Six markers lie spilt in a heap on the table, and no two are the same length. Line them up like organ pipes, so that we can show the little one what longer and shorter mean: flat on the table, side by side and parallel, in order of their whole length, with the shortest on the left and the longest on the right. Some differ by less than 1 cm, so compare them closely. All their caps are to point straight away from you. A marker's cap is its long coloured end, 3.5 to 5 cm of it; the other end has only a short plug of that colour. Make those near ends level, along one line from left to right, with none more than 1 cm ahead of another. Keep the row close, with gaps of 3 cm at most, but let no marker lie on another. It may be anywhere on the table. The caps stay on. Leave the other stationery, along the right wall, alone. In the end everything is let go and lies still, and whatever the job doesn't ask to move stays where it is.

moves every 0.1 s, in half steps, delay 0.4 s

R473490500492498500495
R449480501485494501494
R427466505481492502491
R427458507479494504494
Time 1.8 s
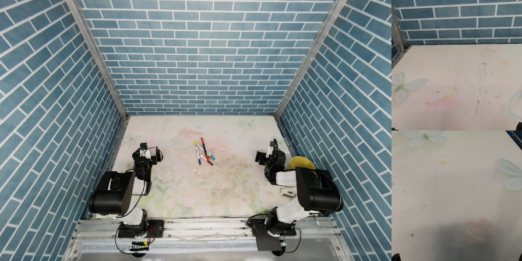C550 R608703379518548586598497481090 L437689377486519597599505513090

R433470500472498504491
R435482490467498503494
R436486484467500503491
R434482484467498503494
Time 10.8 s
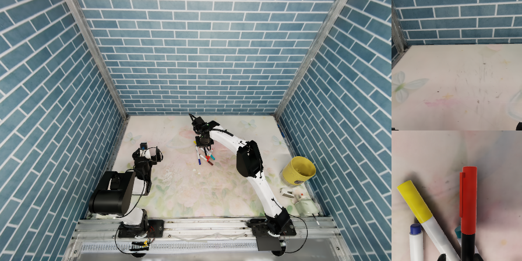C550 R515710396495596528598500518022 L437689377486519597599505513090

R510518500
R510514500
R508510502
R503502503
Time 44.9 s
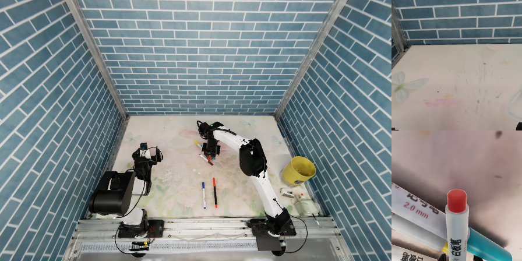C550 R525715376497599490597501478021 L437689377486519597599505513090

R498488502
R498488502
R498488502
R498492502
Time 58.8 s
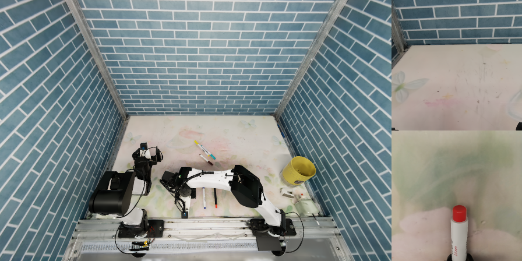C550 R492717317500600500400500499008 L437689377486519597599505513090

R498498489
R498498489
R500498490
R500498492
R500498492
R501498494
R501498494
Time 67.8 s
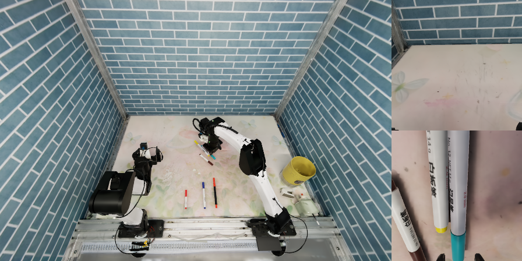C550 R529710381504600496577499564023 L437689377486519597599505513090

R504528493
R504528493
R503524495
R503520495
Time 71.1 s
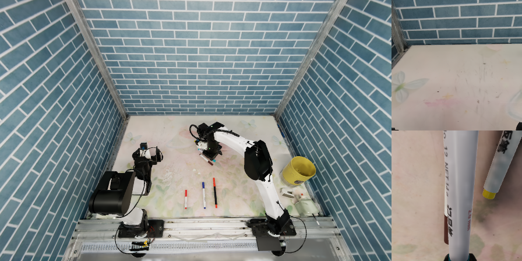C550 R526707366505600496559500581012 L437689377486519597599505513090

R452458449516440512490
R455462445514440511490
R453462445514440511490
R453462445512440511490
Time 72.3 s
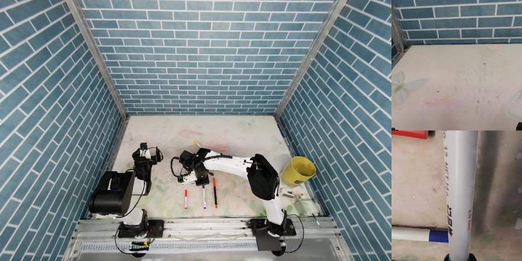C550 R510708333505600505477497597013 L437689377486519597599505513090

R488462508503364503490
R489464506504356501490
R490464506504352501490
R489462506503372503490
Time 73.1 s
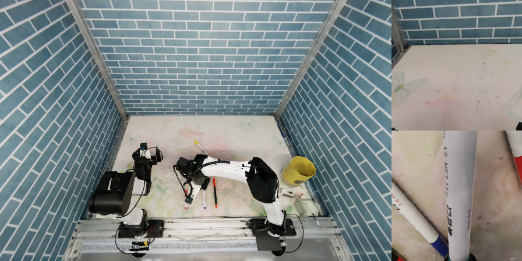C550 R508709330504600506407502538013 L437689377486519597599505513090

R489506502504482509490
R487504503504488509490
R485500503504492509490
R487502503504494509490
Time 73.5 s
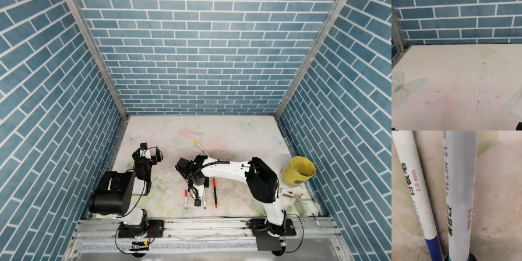C550 R509711330504600506400504505013 L437689377486519597599505513090

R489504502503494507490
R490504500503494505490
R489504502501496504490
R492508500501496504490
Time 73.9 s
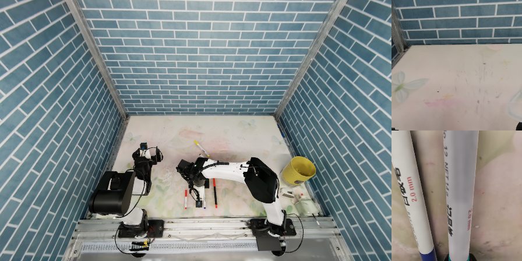C550 R508714330502600507400502501013 L437689377486519597599505513090

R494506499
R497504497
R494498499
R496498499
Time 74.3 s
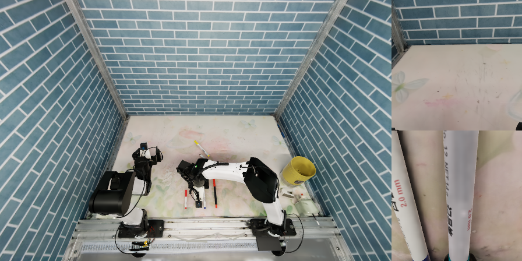C550 R507716330500600508400500500013 L437689377486519597599505513090

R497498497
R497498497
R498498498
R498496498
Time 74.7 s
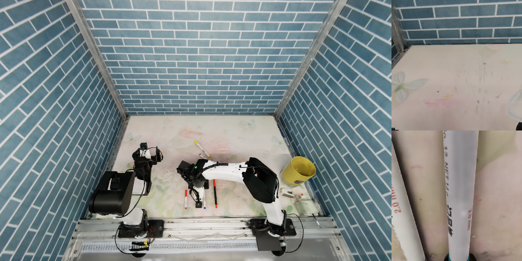C550 R507716330500600508400500500013 L437689377486519597599505513090

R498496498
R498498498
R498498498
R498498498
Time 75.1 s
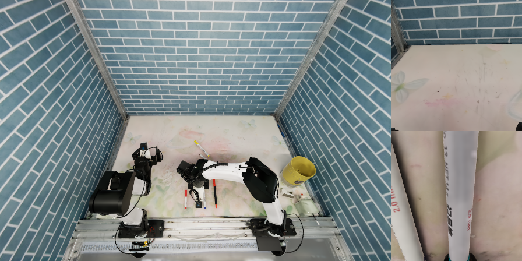C550 R507716331499600508400500499013 L437689377486519597599505513090

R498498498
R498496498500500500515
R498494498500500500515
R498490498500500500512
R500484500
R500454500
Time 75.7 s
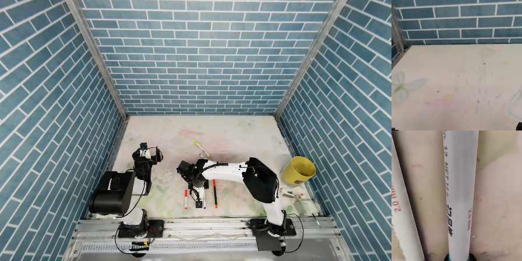C550 R507716331499600508400500499013 L437689377486519597599505513090

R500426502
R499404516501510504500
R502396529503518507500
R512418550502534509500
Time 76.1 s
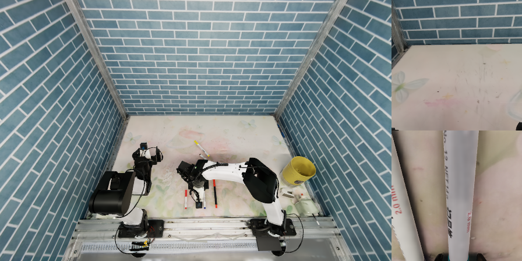C550 R507716330500600508400500498026 L437689377486519597599505513090

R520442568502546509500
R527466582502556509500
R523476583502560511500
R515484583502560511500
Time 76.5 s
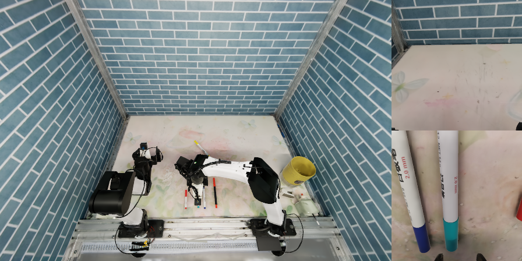C550 R505706332499600509400499500026 L437689377486519597599505513090

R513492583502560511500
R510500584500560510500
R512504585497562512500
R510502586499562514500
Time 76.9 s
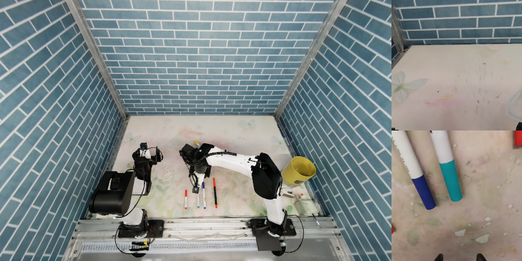C550 R509701344496599511403494525026 L437689377486519597599505513090

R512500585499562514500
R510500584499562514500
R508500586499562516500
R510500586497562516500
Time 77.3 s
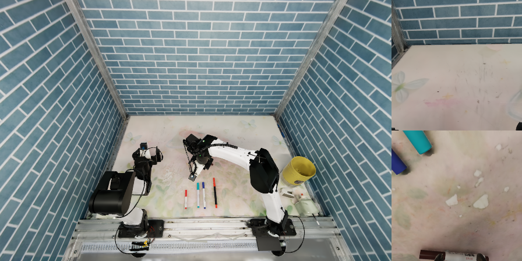C550 R511701358494599513416488553026 L437689377486519597599505513090

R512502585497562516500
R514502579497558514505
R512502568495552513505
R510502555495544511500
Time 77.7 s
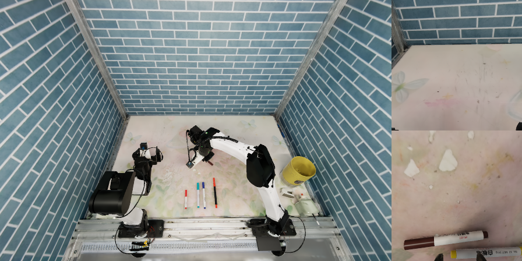C550 R513702371492598515435483574026 L437689377486519597599505513090

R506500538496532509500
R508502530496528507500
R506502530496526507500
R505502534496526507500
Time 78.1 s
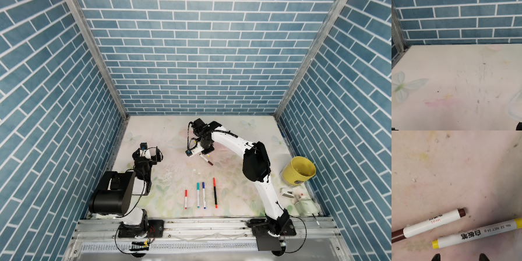C550 R514702382489598517456480587030 L437689377486519597599505513090

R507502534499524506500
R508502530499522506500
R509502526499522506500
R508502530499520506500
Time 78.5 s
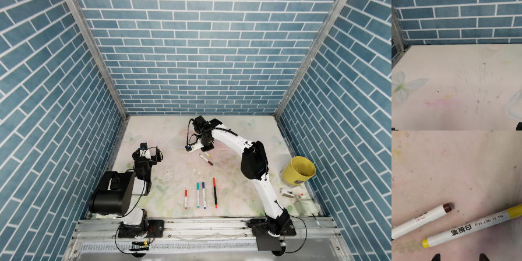C550 R514702385489598517464480591030 L437689377486519597599505513090

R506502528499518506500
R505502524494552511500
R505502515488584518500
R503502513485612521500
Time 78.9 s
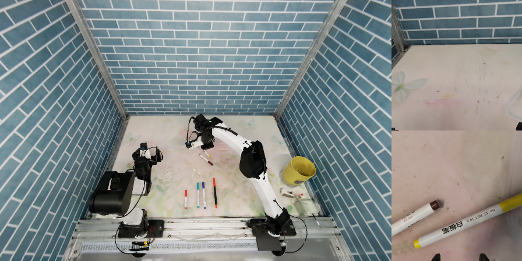C550 R515702388488598517472480594030 L437689377486519597599505513090

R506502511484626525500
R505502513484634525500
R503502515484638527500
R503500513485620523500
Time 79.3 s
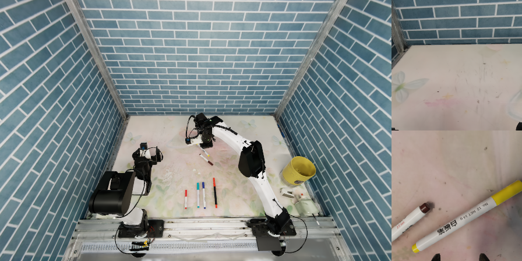C550 R515702389488598517500483599030 L437689377486519597599505513090

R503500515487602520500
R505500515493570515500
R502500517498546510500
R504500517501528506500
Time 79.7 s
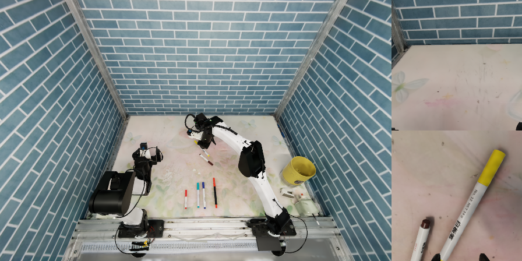C550 R515702389488598516556493582030 L437689377486519597599505513090

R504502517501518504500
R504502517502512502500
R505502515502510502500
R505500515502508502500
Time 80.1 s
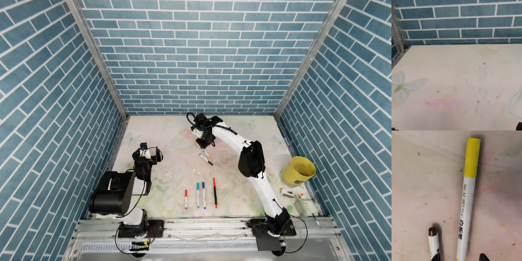C550 R515702389488598516575498566030 L437689377486519597599505513090

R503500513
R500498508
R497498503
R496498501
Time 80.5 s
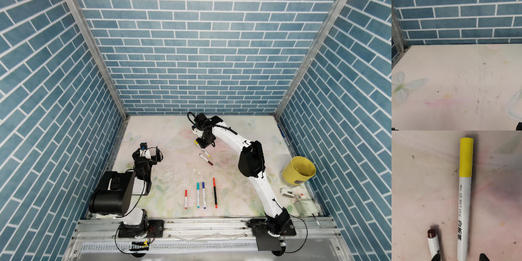C550 R516702389489598516578499562030 L437689377486519597599505513090

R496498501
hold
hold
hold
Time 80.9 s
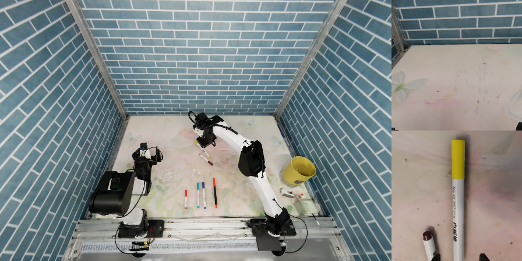C550 R516702390488598516579499561030 L437689377486519597599505513090

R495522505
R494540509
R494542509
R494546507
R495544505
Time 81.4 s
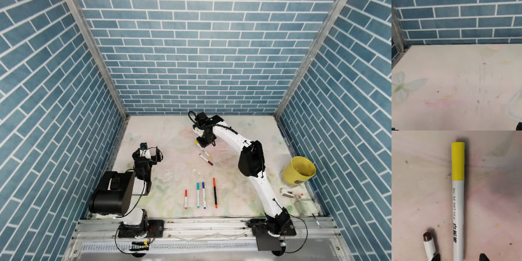C550 R516702391488598517579499561030 L437689377486519597599505513090

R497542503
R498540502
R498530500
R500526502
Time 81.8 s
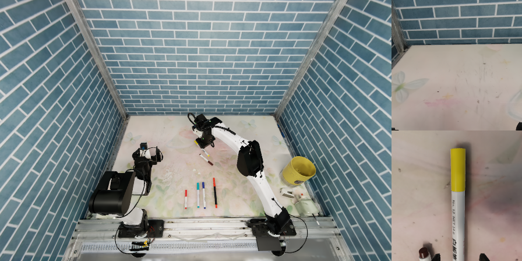C550 R515708393488598517579499561030 L437689377486519597599505513090

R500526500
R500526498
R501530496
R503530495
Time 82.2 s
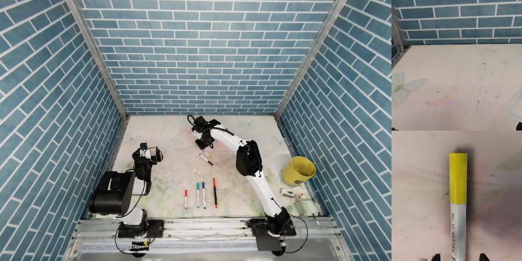C550 R514712393488598517579499561030 L437689377486519597599505513090

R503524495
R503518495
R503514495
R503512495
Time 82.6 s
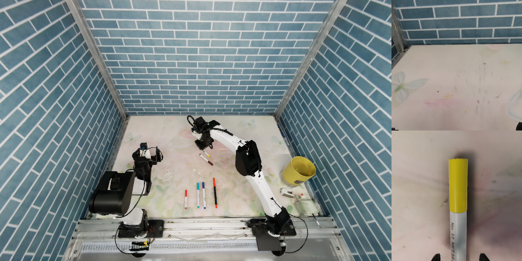C550 R514714394487598518579499561030 L437689377486519597599505513090

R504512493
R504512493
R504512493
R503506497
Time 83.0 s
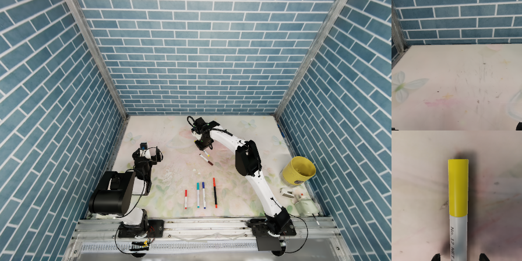C550 R514715394487598518579499561030 L437689377486519597599505513090

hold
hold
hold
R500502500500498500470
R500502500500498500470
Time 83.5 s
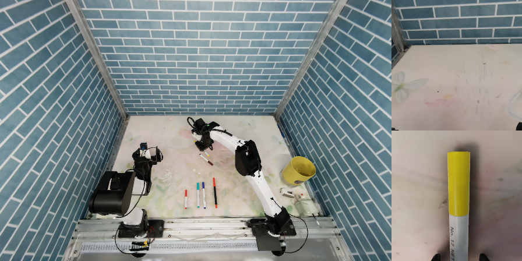C550 R514716393488598517579499561030 L437689377486519597599505513090

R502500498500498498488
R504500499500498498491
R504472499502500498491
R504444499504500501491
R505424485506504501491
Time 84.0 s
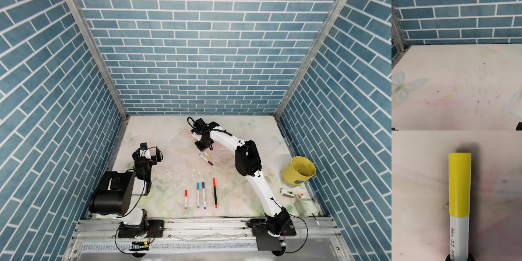C550 R513716393487598516579501561010 L437689377486519597599505513090

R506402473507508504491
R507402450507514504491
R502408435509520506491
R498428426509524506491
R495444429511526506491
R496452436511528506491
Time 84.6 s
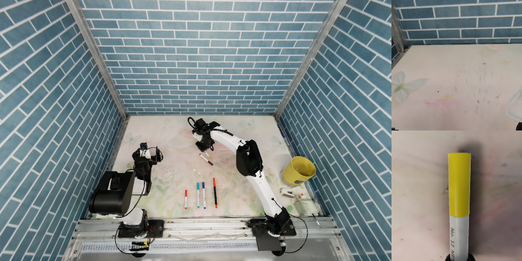C550 R515714390489598514580501560010 L437689377486519597599505513090

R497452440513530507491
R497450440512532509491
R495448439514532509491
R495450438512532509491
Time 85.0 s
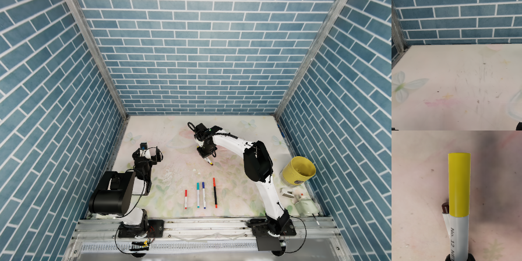C550 R518710375492599513585500553011 L437689377486519597599505513090

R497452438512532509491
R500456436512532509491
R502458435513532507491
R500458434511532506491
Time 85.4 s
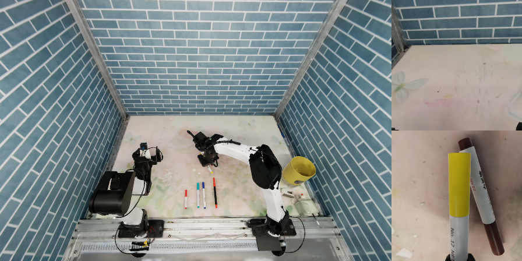C550 R519709360495599514591499542011 L437689377486519597599505513090

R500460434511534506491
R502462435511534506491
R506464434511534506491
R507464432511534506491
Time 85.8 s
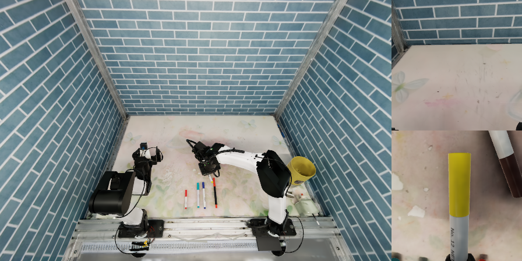C550 R520708348497599514595498532011 L437689377486519597599505513090

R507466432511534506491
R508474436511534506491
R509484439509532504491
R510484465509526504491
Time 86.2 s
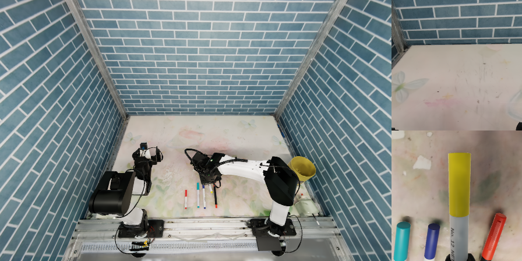C550 R521707334498599516598499519011 L437689377486519597599505513090

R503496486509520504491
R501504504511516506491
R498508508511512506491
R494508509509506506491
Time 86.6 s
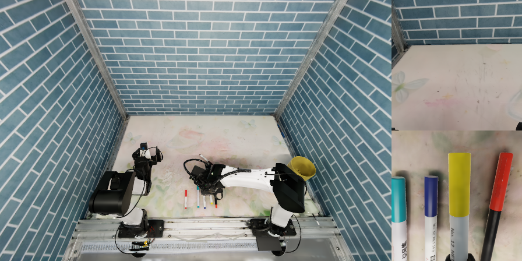C550 R522708322501599516600498509011 L437689377486519597599505513090

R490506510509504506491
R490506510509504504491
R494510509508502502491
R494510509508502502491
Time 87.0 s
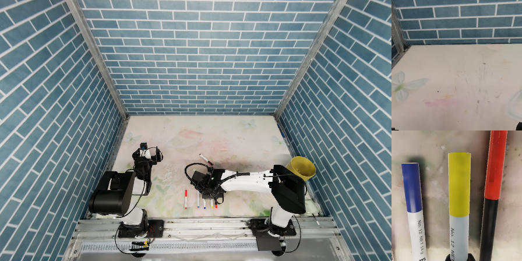C550 R523712321501599517600499503011 L437689377486519597599505513090

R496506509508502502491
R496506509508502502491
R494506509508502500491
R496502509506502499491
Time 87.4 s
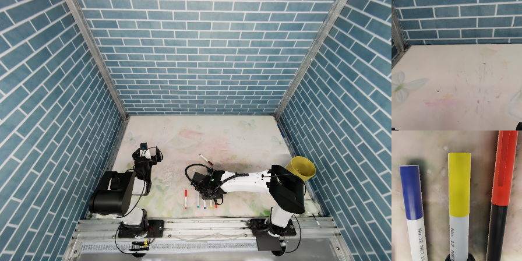C550 R523715321499598518600500503011 L437689377486519597599505513090

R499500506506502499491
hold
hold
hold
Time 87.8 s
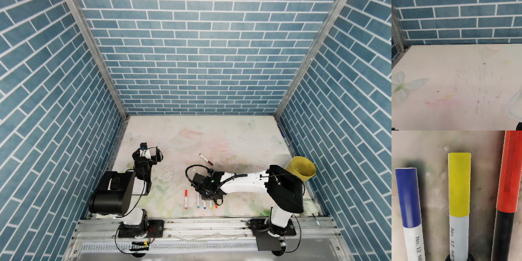C550 R522716321498598519600501503011 L437689377486519597599505513090

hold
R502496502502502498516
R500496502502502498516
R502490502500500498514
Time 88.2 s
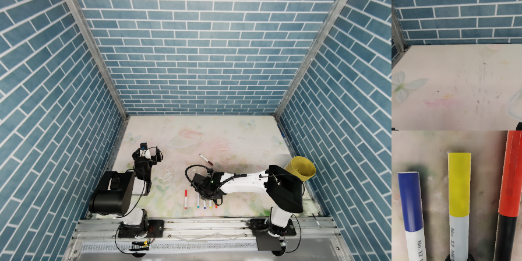C550 R522717322498598520600501502011 L437689377486519597599505513090

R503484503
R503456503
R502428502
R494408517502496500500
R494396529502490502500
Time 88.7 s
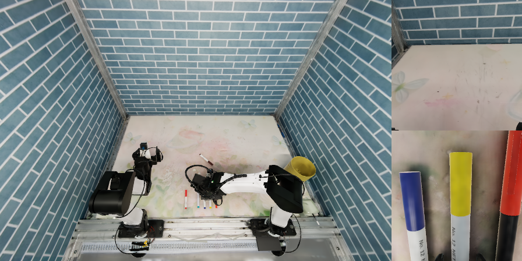C550 R522716322498598520600502502025 L437689377486519597599505513090

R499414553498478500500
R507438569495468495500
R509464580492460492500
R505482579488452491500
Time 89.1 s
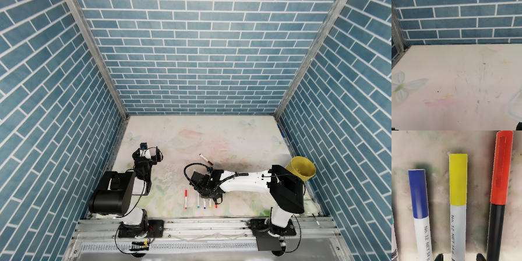C550 R521710322500598519600499502026 L437689377486519597599505513090

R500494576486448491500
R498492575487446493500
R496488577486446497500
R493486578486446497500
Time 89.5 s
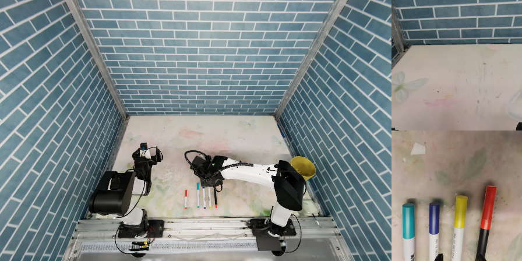C550 R522702335500598518599497515026 L437689377486519597599505513090

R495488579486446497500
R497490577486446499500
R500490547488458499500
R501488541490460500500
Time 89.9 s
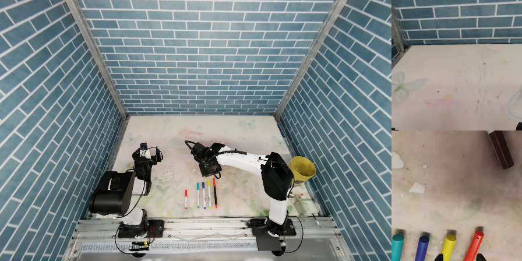C550 R522703347501599513594495533026 L437689377486519597599505513090

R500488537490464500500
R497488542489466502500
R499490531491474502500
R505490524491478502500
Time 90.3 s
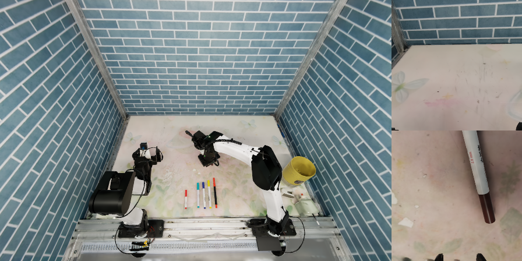C550 R522703360502600508585494552026 L437689377486519597599505513090

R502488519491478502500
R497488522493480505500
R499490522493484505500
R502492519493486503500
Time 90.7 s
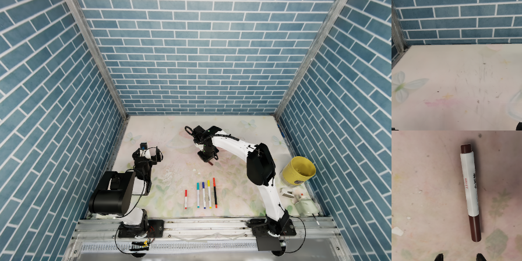C550 R521703366502600506578494562026 L437689377486519597599505513090

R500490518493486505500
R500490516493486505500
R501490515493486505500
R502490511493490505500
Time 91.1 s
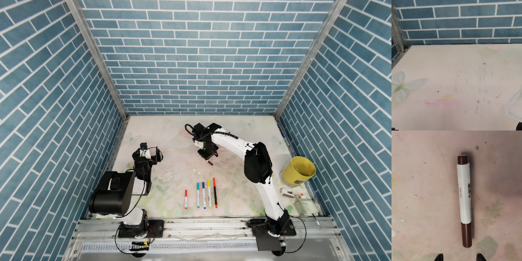C550 R521703370502600505574495567026 L437689377486519597599505513090

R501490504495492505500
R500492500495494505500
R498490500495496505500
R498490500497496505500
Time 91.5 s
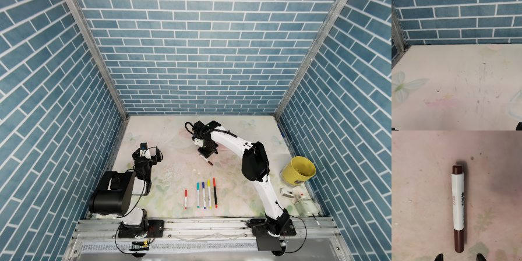C550 R521703372502600503571496571026 L437689377486519597599505513090

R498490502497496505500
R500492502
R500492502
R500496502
